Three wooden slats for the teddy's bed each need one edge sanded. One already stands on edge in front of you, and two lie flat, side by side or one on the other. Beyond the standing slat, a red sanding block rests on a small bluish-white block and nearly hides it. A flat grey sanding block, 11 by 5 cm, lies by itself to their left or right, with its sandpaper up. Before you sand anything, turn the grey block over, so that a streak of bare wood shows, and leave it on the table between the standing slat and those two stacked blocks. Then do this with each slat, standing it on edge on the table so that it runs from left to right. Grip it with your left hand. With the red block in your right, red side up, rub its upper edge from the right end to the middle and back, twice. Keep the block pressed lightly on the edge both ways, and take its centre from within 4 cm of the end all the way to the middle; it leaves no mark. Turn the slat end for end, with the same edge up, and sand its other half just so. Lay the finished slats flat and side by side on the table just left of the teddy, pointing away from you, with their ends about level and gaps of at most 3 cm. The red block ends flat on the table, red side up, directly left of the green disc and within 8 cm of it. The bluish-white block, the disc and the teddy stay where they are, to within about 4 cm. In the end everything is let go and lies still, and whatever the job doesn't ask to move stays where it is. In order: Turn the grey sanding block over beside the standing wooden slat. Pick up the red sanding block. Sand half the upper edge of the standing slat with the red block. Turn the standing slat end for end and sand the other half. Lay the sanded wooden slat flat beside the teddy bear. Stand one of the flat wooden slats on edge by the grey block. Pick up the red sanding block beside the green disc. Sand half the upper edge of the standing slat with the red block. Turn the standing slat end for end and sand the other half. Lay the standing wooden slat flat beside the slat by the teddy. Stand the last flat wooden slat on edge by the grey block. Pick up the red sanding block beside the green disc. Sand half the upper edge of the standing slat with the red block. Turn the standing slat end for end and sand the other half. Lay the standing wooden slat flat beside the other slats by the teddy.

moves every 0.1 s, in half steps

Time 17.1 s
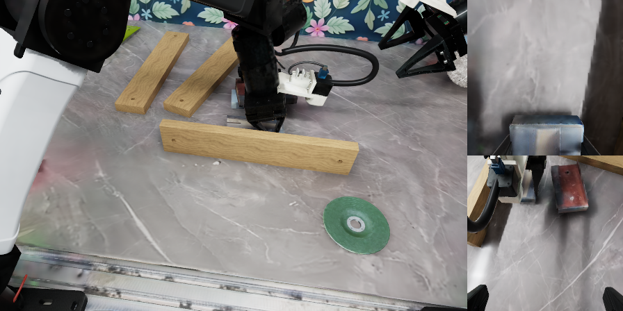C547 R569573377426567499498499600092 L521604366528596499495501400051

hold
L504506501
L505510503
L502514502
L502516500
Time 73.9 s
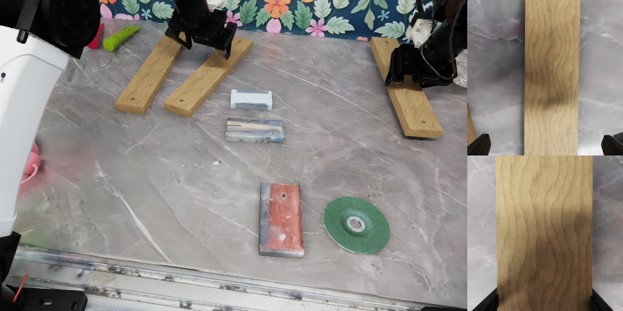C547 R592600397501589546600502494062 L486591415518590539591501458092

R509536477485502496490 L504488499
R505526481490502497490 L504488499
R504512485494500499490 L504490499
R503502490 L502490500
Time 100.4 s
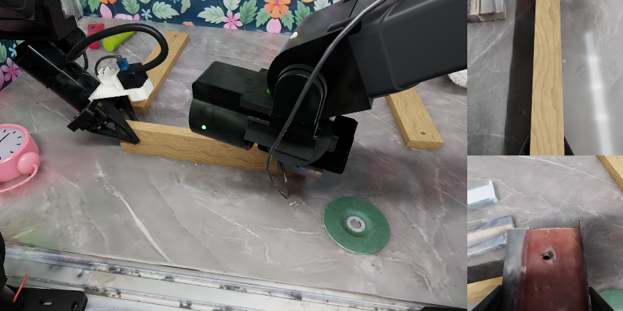C547 R528582337532566568591498459063 L461599353567573489483501402019

R517494534507538505490
R510486515507522505490
R505484505507512505490
R502484502505506503490
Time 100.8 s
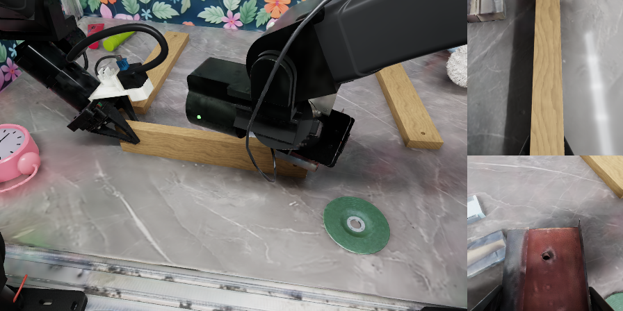C547 R530583340538565565586500449063 L461599353567573489483501402019

R502486502504504501490
R500486502
R500486500
R500488500
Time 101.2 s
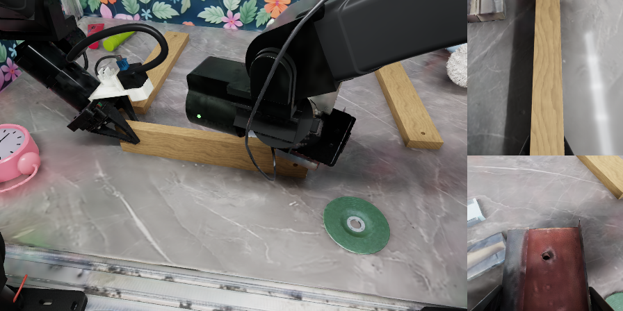C547 R530582341539565565586501448063 L461599353567573489483501402019

R500490500
R500494500
R498496500
hold
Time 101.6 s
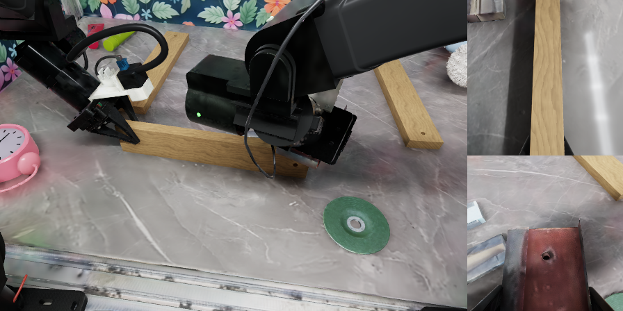C547 R530581341539564566585501448063 L461599353567573489483501402019

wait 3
R498512500
R500524502
R498532502
R500540502
R502540500
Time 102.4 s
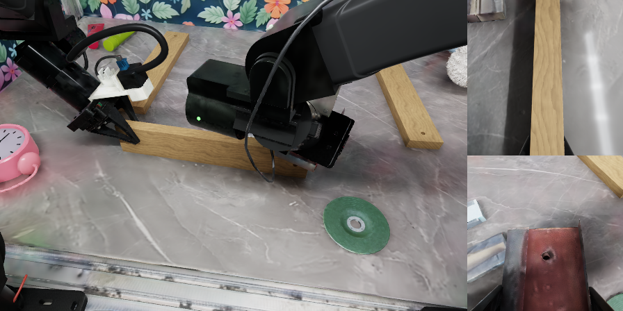C547 R530583341539564566585502448063 L461599353567573489483501402019

R502538500
R502534500
R500534502
R501536496494500499490
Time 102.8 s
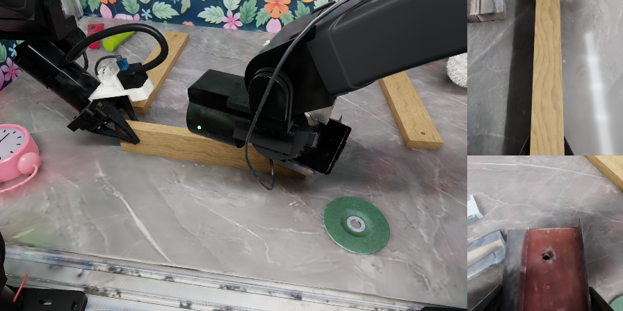C547 R530586341538564566585503448063 L461599353567573489483501402019

R503540492490500499490
R487534494493500509490
R469530498495500521490
R450526501497500523490
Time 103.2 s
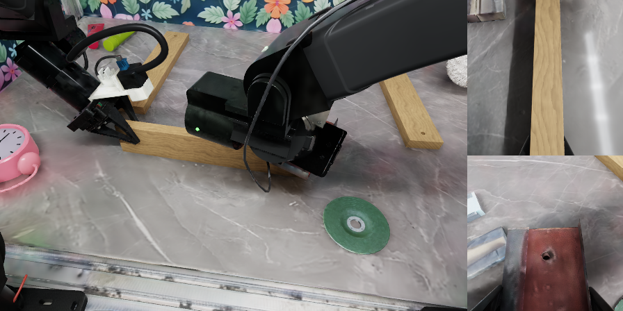C547 R528588341536566566585506448063 L461599353567573489483501402019

R438522503497500523490
R426520505497500519490
R422518505496500515490
R422520503493500509490
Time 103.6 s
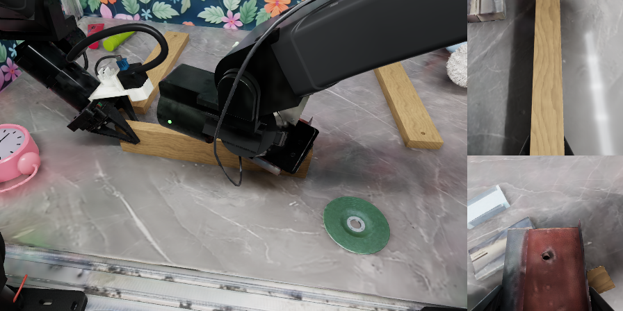C547 R517588344531567568584514448063 L461599353567573489483501402019

R427520500492500503490
R431522500492500501490
R433522497492500499490
R433522497490500497490
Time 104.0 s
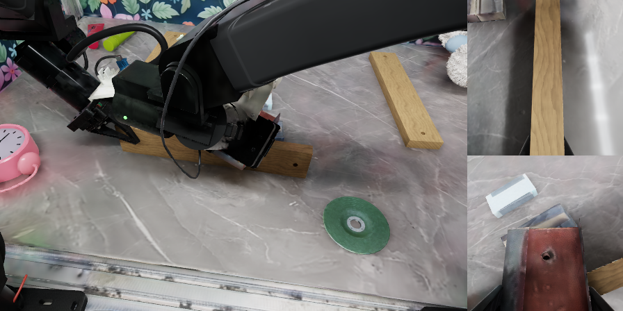C547 R504588346529567568584516449063 L461599353567573489483501402019

R433522497490500497490
R435522497491494495490
R441524496491486493490
R443522494493472491490
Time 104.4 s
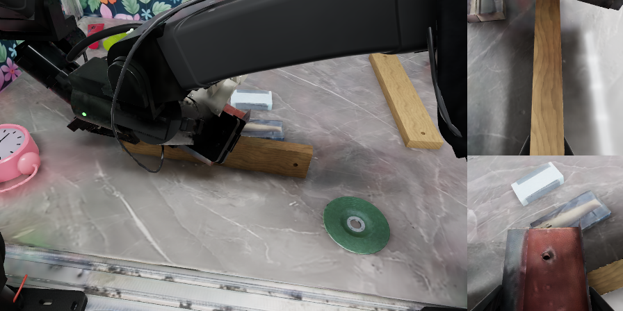C547 R493588348527567569586516451063 L461599353567573489483501402019

R443522496493460491490
R447520497495446491490
R451520499497436492490
R460516500496450501490
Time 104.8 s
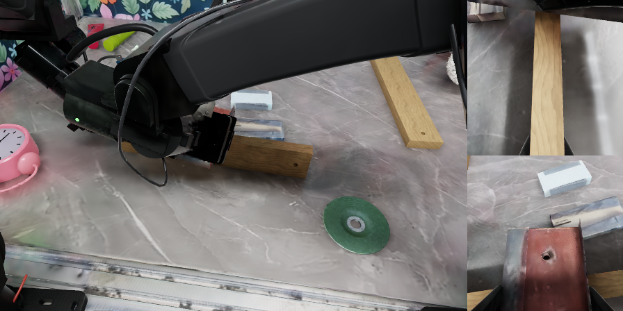C547 R489589346516565574596508473063 L461599353567573489483501401019

R462516503495468507490
R464516503493482509490
R472514502493488511490
R480516499493492509490
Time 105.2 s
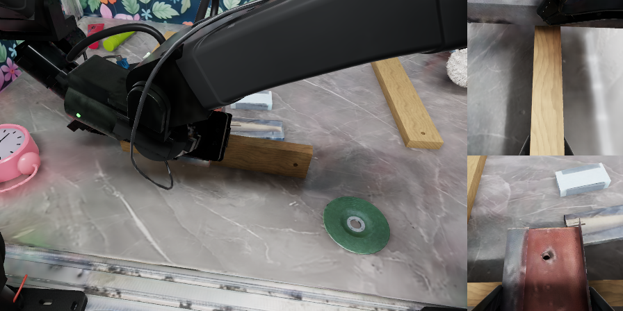C547 R486589347510564576598507482063 L461599353567573489483501401019

R484516498493494509490
R486516498491496509490
R485514496492498511490
R487514496493500509490
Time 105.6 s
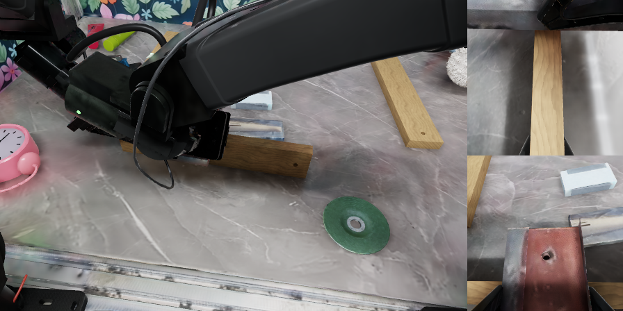C547 R485589347507565576598508484063 L461599353567573489483501401019

R491514495493500507490
R493514495495500505490
R493514495495500505490
R514520496494478485490
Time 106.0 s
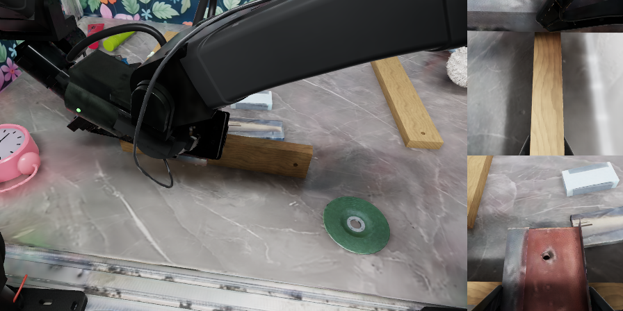C547 R485588347506565576598509485063 L461599353567573489483501401019

R534522497495456466490
R552524497492446457490
R568526498490444447490
R585524498493462452490
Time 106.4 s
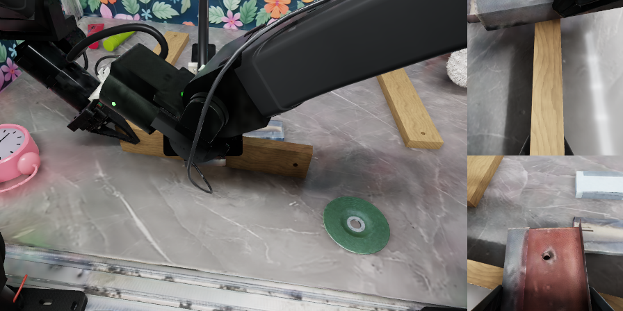C547 R489589346494566575600500508063 L461599353567573489483501401019

R596520492494478458490
R609522484495488462490
R619522481495494466490
R626522478495496468490
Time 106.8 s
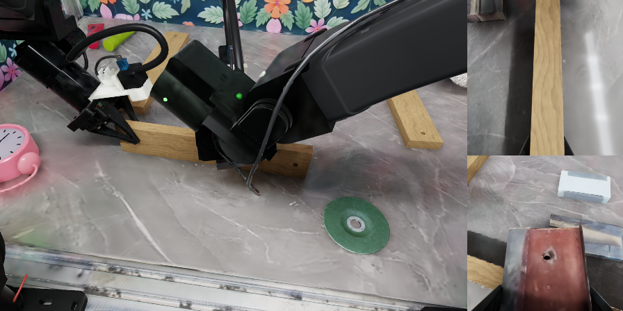C547 R501589345491566574599496515063 L461599353567573489483501401019

R628522480496498470490
R626522478496500470490
R624522478496500472490
R622522479494500473490
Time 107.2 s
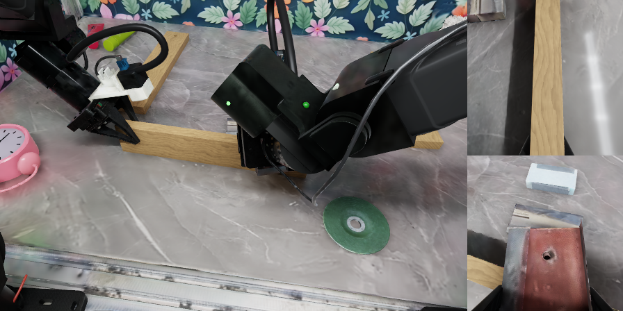C547 R516589342491566574599496516063 L461599353567573489483501401019

R620522479494500473490
R612520480496512472490
R606520479496524474490
R590516481498544474490
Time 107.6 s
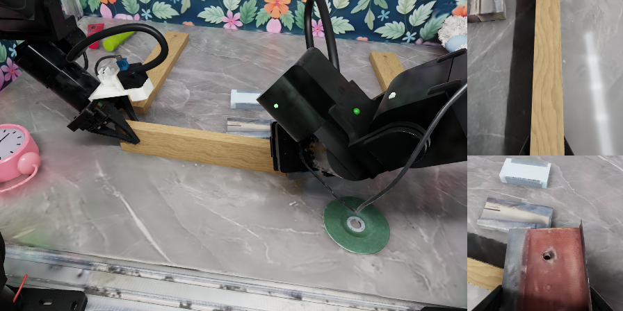C547 R525589341493566574599496513063 L461599353567573489483501401019

R589514483500560474490
R551512489501578492490
R513510494503588510490
R502508498502588516490
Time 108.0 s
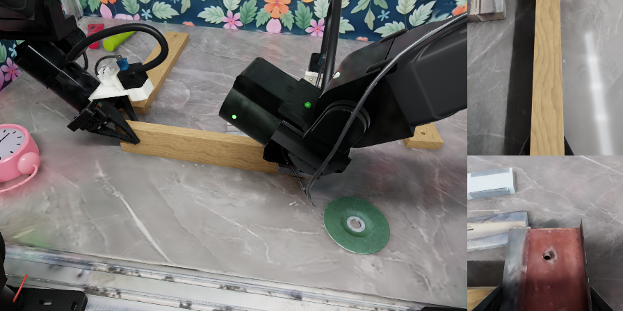C547 R526589342517566573597501477063 L461599353567573489483501401019

R495506495503584520490
R480508491501558522490
R466508489501536520490
R452510487500518512490
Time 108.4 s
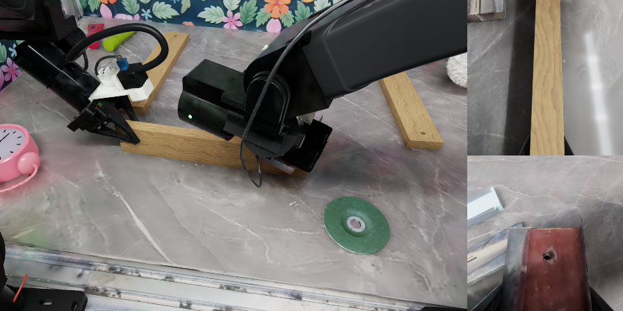C547 R522588344529567568586512451063 L461599353567573489483501401019

R438512491497510507490
R426512494496506501490
R427514496496504499490
R425514499496504499490
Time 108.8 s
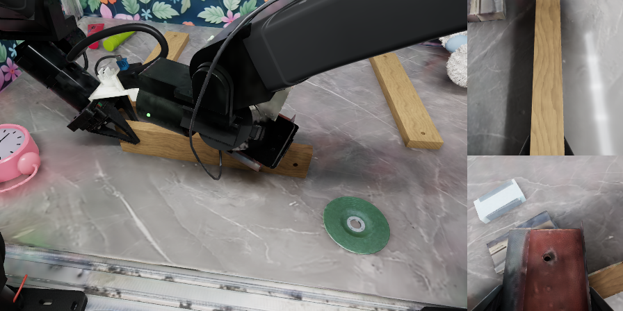C547 R510588346529567568585515449063 L461599353567573489483501401019

R427516496495502497490
R425516497495502495490
R427518496495502493490
R429518496495494493490
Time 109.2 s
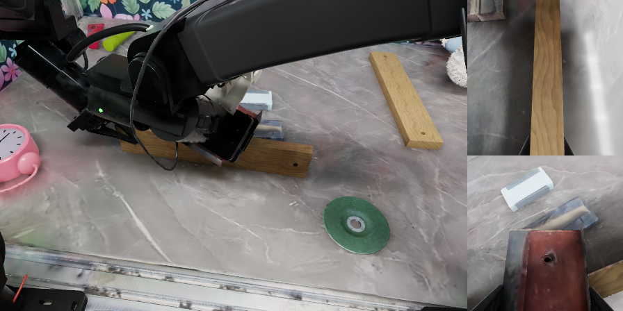C547 R497588348528568568585516449062 L461599353567573489483501401019

R433518495497486490490
R437518495498472488490
R435518497500460488490
R443518496502448488490
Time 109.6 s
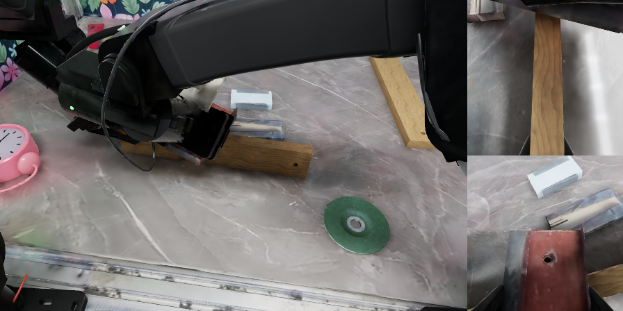C547 R488588348521567571591513460062 L461599353567573489483501401019

R447516497505438489490
R484520498499432478490
R516526500497426464490
R536526499494430456490
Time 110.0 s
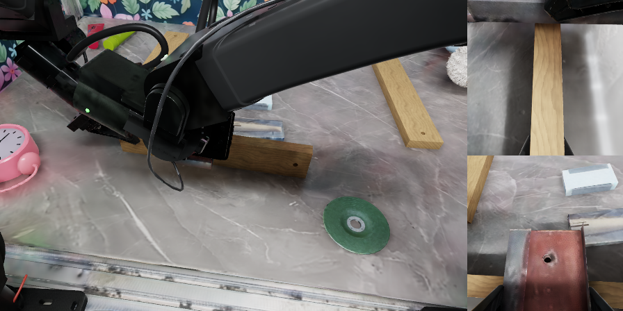C547 R487588346502565576600506493062 L461599353567573489483501401019

R553526503491436451490
R571526504492458455490
R589524499494476460490
R604524491495488464490
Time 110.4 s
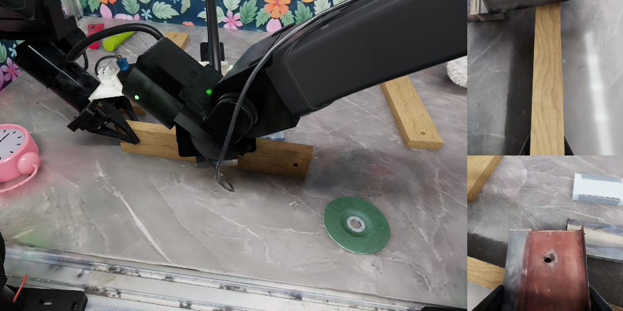C547 R493589346491566574599498514062 L461599353567573489483501401019

R615524484495494466490
R620526481495498466490
R622524480495500468490
R622524480495500468490
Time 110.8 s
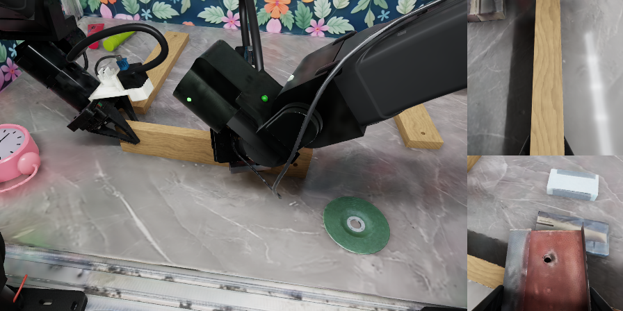C547 R504589344491566574599497516062 L461599353567573489483501401019

R624526478496500470490
R622526479496500470490
R618524479494500471490
R610524480494502471490
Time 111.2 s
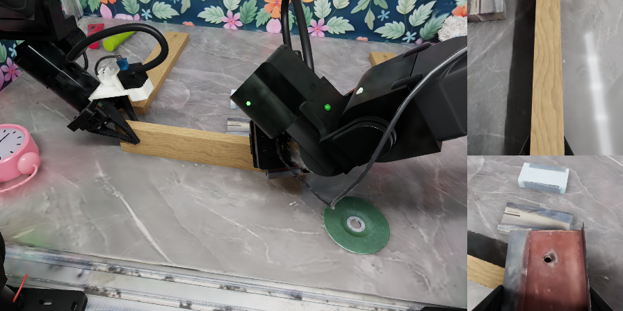C547 R519589342491566575599496516062 L461599353567573489483501401019

R606524481494502471490
R590524481494500471490
R578526483494500471490
R561524485494500471490
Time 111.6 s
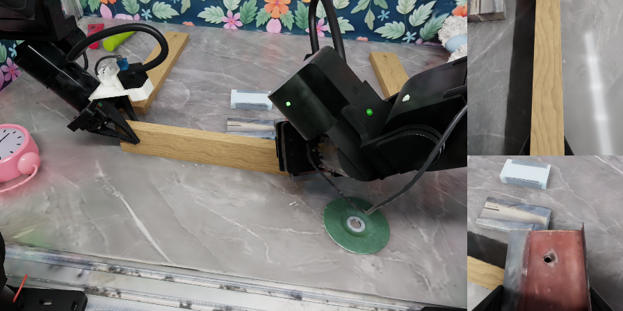C547 R527589341491566575599496516062 L461599353567573489483501401019

R551524487494502471490
R547524487492502471490
R547524487492502471490
R547524487492502471490
R547524487492502471490
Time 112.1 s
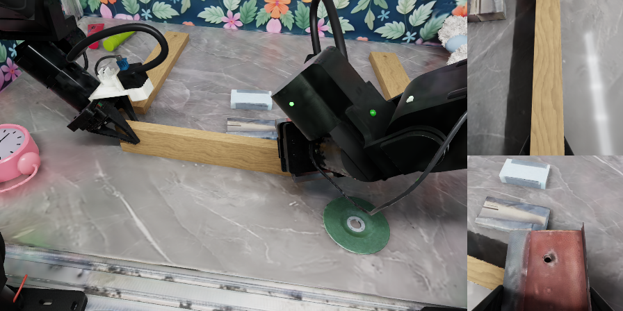C547 R527589340490566575599496516062 L461599353567573489483501401019

R547524487492504473490
R545524488492504473490
R536522487491502479490 L500500500500500502540
R528518486490500485490 L500500500500500500540
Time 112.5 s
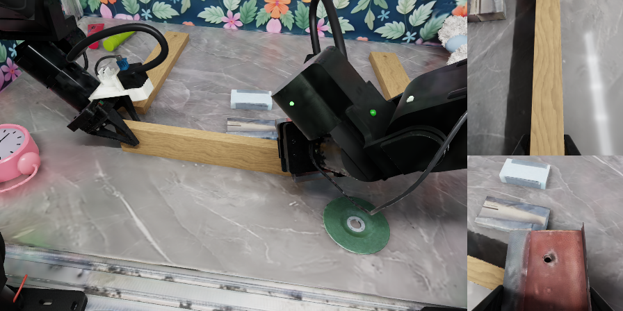C547 R527589340490566575598495517062 L461599353567573489483501401042

R522500487489498495490 L500500500500500500538
R514482488488496504490 L500500500500500500510
R518456495490492512490 L500500502502500500505
R513432506495488521490
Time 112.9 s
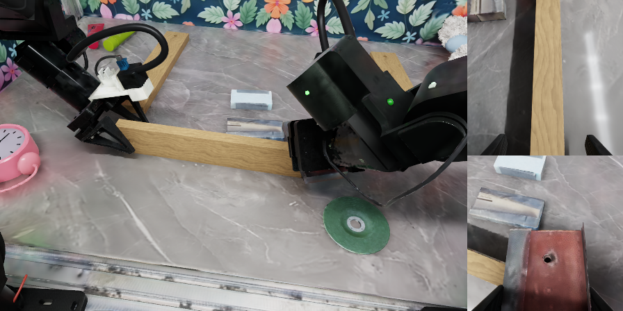C547 R530588339490570570598496518062 L461599353567573489483501401065

R538424529503480524490 L509494505505500505500
R563430544507472521490 L519490505507500509500
R603452558511468508490 L550482497508500525500
R617460568516462502490 L571478488508496539500
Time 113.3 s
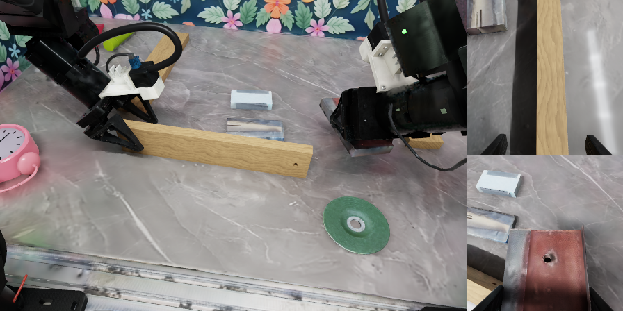C547 R550581347482570569598505521062 L468596352564577490480504402065

R617462570520464495490 L596484476506492558500
R611460571523464493490 L603492471504484572500
R571458559525466492490 L603502473506478582500
R540458551523468493490 L600498482511476589500
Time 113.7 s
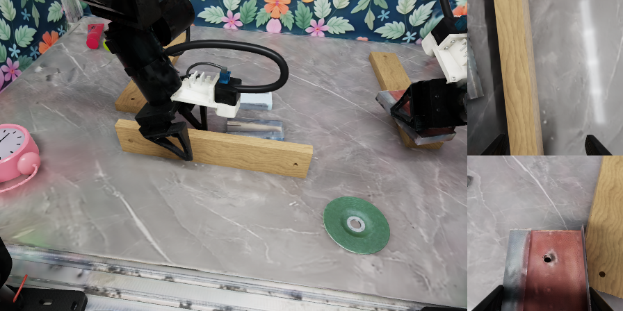C547 R573583354482571568597501525062 L491593343538592489472500404065

R500450542523472495490 L606500493514474587500
R487444538524480499490 L608508495516474585500
R485442535522486501490 L601520502516474568500
R486446532520492501490 L594524507518476554500
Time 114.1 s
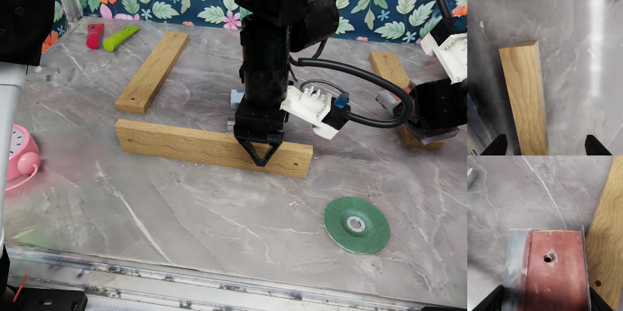C547 R574583355477570567594499533062 L515593341510599496473499404065

R490448532518494501490 L556532508514478540500
R490450530519496503490 L526538510512482531500
R493458525516498502490 L495536509508486525500
R494474517510498503490 L487530510507490519500
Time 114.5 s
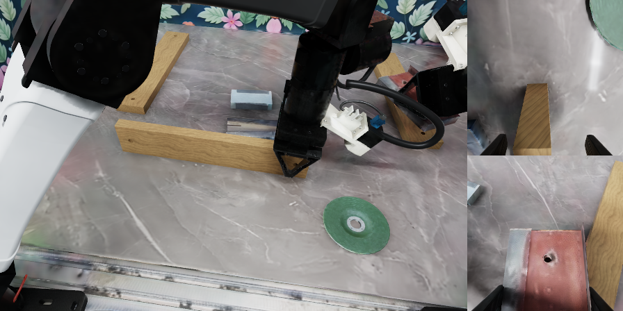C547 R573578358475566571594497535062 L526598340498600499479499402065

R497488507 L488518514508492513500
R496492503 L490512514507496509500
R498498500 L492510513507496509500
L492510513507498509500
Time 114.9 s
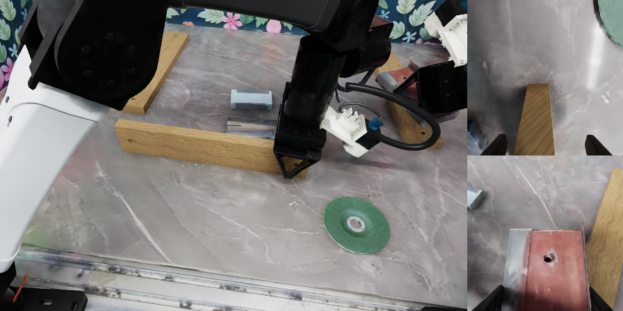C547 R573577359474564572593497535062 L525599340496600499481499402065

L492510513507498509500
L492510513507498509500
L493510509505498507500
L495508507503498506500
